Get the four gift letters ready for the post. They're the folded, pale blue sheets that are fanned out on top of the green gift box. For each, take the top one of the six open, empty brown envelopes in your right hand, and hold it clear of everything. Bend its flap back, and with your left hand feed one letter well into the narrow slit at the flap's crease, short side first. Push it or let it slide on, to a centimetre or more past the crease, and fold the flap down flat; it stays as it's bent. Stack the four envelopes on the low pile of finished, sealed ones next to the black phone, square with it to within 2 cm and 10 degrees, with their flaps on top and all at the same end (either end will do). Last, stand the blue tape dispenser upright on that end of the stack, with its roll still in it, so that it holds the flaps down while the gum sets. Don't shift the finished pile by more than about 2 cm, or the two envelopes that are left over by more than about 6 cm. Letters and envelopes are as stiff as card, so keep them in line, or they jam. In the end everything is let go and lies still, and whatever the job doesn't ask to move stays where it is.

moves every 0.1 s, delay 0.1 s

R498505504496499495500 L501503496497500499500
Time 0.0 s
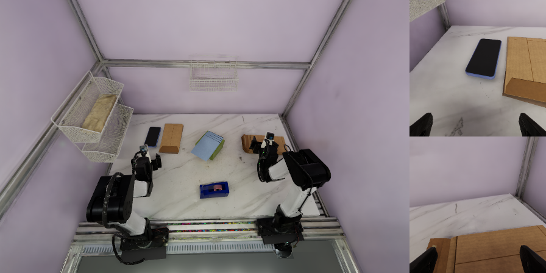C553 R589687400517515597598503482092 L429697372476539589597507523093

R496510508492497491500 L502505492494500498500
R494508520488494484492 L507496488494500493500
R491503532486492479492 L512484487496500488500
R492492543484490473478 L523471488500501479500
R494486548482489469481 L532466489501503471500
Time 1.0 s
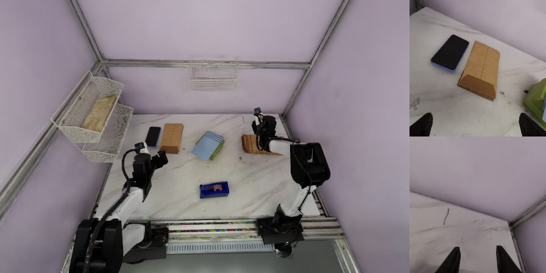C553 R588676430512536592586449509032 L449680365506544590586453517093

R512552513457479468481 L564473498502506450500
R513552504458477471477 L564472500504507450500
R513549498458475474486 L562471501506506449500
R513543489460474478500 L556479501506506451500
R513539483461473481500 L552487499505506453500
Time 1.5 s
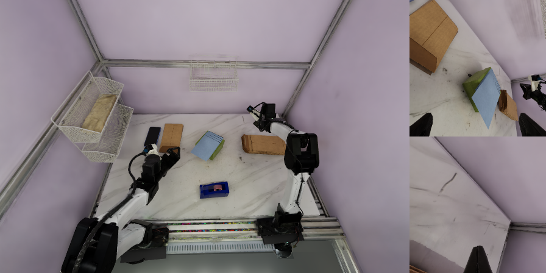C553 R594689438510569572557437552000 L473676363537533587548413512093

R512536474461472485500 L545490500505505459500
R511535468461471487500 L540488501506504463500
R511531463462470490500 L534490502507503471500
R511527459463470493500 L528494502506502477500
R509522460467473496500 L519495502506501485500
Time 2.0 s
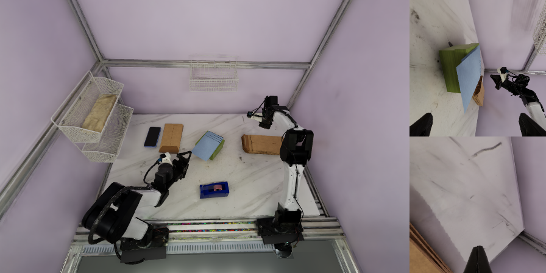C553 R599695434507588547529453584000 L488685362551523583516403517093

R508518461471476499500 L510494502506499490500
R504516465476482500500 L503490503507498493500
R501515470480486501500 L501490502506498495500
R498517475484491502500 L500491502505499497500
R497519479487494503500 L500491501504499498500
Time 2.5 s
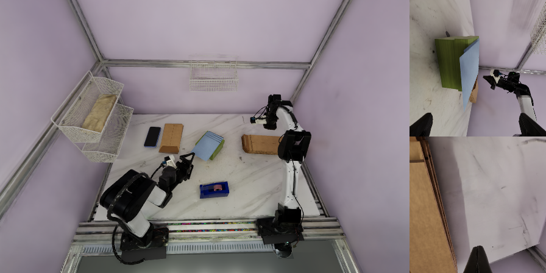C553 R603699428502597526506474596000 L492687362554517583508401515093

R498521482488496503500 L500493501503499498500
R499522485490498502500 L500494501503499498500
R499521486491498502500 L500494501503499499500
R499517487492499502500 L500496500
R499514488492499502500 L500498500
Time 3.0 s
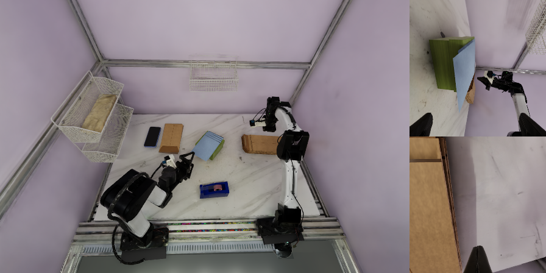C553 R603703426501598521504479598000 L492685362553514583506401513093

R499513489493499502500
R499512489493499502500
R499508489494499502500
R499507490494499502500
R499508490494499502500
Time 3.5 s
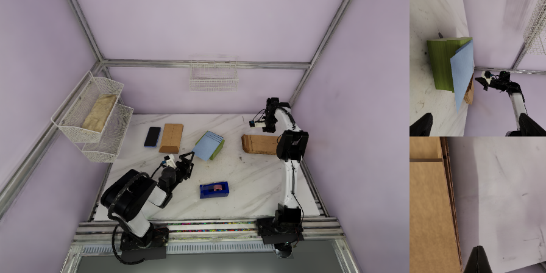C553 R603704425501598519504481598000 L492685362553513584506401512093

R500507491495499502500
R500505493496499501500
R500501496
R499500498
hold
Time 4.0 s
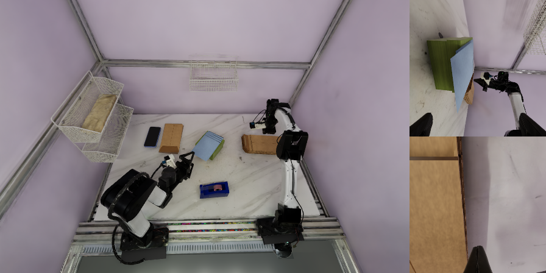C553 R603706423500599514504486599000 L492685362553514584506401512093

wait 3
R500501501
R500503500
R500503500
R500504500
R499503500
R499503500
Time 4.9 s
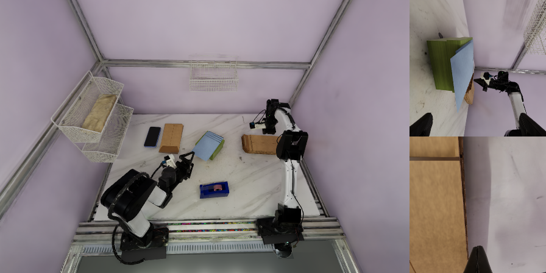C553 R603706423500599514504486599000 L492685362553514584506401512093

R499502500
R500502500
R500502499
R499502499
hold
R500498501
R500495502
R500495502
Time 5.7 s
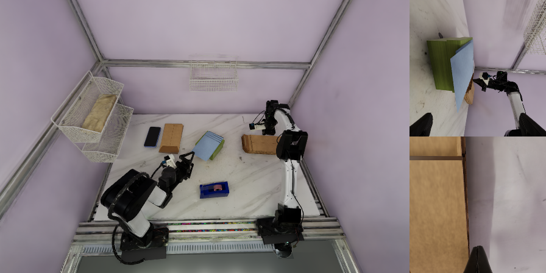C553 R603708422499599513504487599000 L492685362553514584506401512093

R500495501
R500496501
R500496501
R500496501
R501496501
R500496501
R500496501
R500496501
R501496501
R500496501
R500496501
R500496501
R501496501
R500497500
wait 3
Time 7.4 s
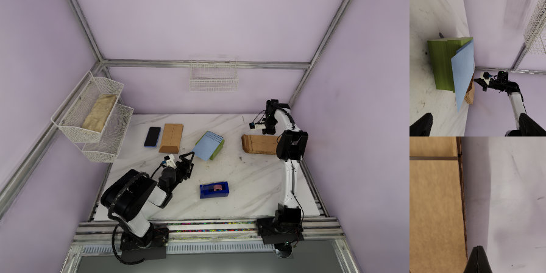C553 R603707423500599515504485599000 L492685362553514584506401512093

R500502498
R501503498
R500503498
R500503498498500500540
R500502498499500500540
R501502499499500500540
R501502500499500500540
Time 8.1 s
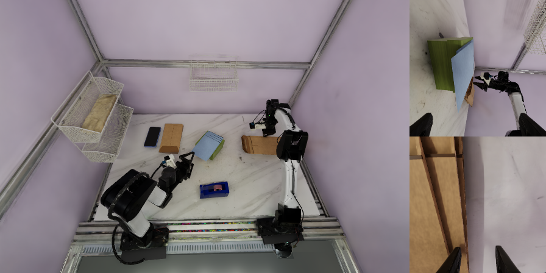C553 R603707423500599514504486599047 L492685362553514584506401512093

R500502500499500500533
R500502500499500500514
R500503501
R500504501
R500505500
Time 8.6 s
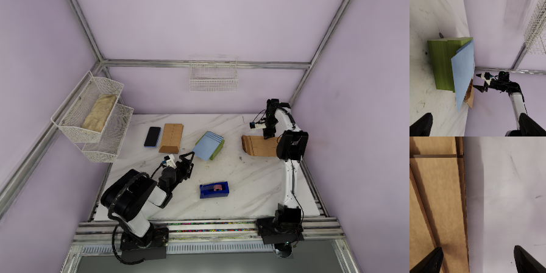C553 R603705423500599514504486599079 L492685362553514584506401512093

R500508499
R500510498
R500510498
R500509498
R500506499
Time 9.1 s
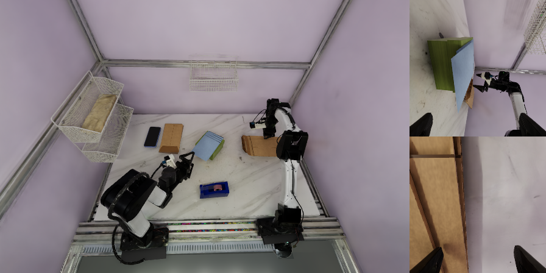C553 R603706423500599514504486599079 L492685362553514584506401512093

R500503499
hold
hold
hold
hold
hold
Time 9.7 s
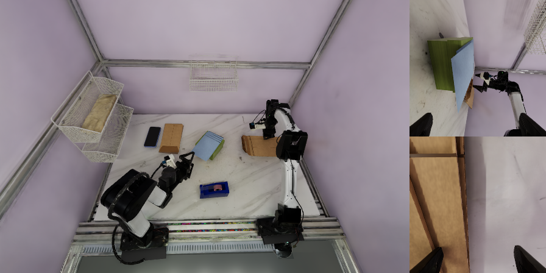C553 R603707422499599513504487599079 L492685362553514584506401512093

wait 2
R500493502502500500500
R500488503503500500500
R500476504506500500500
R500465505509500500500
R500451508512500499500
R499438511516500499500
R500423517522500499500
R500414520526500499500
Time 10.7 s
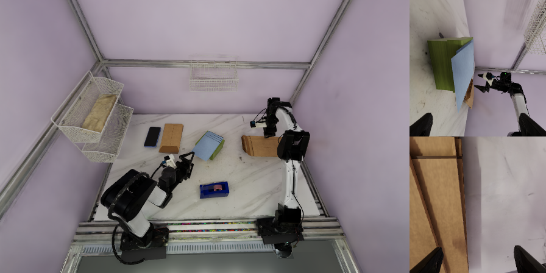C553 R603698424500598521504479598079 L492685362553514584506401512093

R501418522529500499500
R501427522531499499500
R501447520530499500513
R501459521531499500513
R502466520532499500507
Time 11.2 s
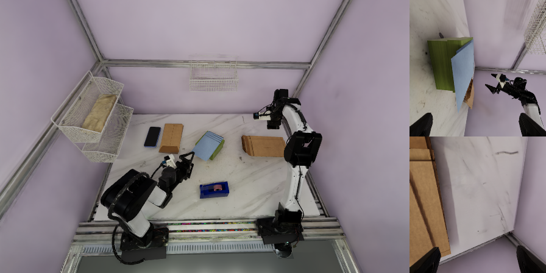C553 R603682427501589545503455589091 L492685362553514584507401512093

R503465518534499500500
R503461514536499500500
R502455511538499500500
R501452504539499500500
R500451499540498500500
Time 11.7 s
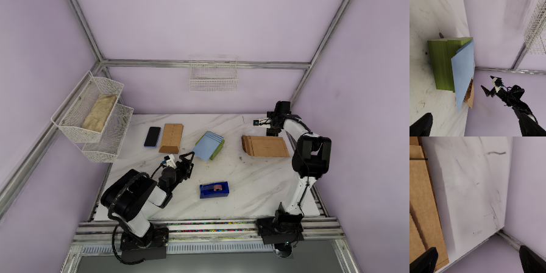C553 R603686422501576565503435576091 L492685362553514584507401512093

R499451492539498500500
R499451487539498499500
R498450480540498499500
R497450474540498499500
R497458467537498499500
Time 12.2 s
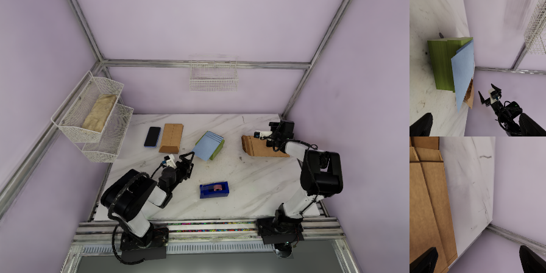C553 R602687408500554584502416554091 L492685362553514584507401512093

R496464463535498499500
R495479458529499499500
R495490455524499500500
R496491462520499500500
R497487471518499500500
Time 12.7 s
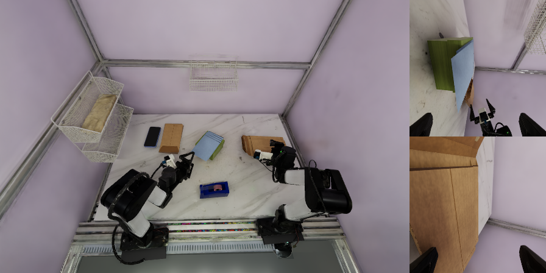C553 R600698384499542591501409542091 L492685362553514584507401512093

R498474489519499500500
R499468500520499500500
R500473508518499500500
R501485508514500500500
R501495507510500500500
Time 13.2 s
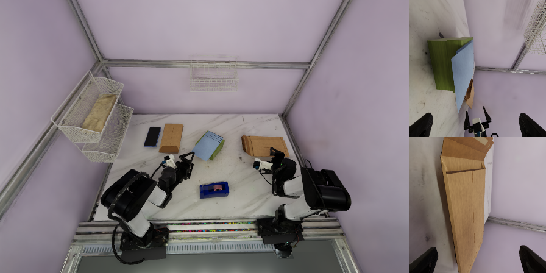C553 R599699379499535594500406535091 L492685362553514584507401512093

R501496507509500501500
R501491507509500500500
R501487508510500500500
R501483507509500500500
R501483506508500501500
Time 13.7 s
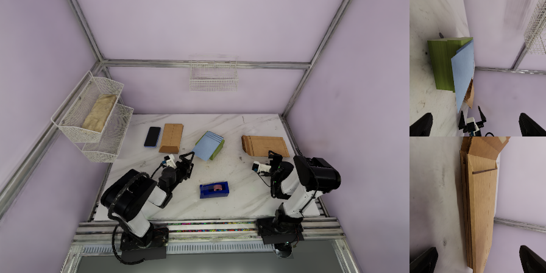C553 R599705378499535594500406535091 L492685362553514584507401512093

R501484506507500501500
R501484506507500501500
R501484506507500501500
R501484506507500501500
R500485505507500501500
R500487504506500500500
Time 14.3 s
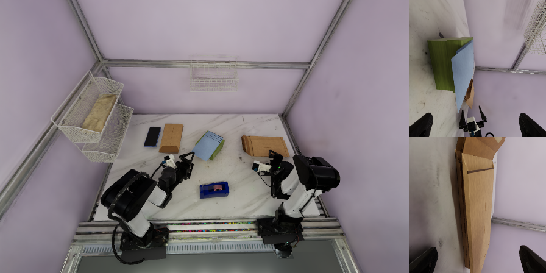C553 R599703379499533595501405533091 L492685362553514584507401512093

R500491503504500500500
R500495502
R500498501
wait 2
R500499501 L501500502
R500500502 L502500503
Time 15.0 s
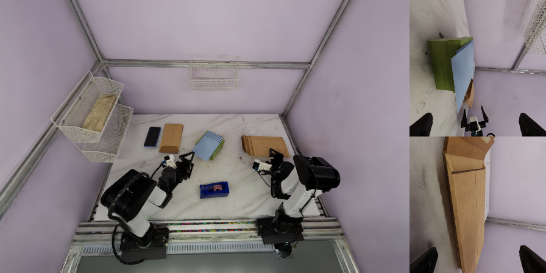C553 R599701380499529596501404529091 L492685362553514584507401512093

R500502505500501500500 L505502507
R499503507 L508503511
R498505512 L511504515
R498508513497502500500 L512503517
R497508517497502500500 L512499519
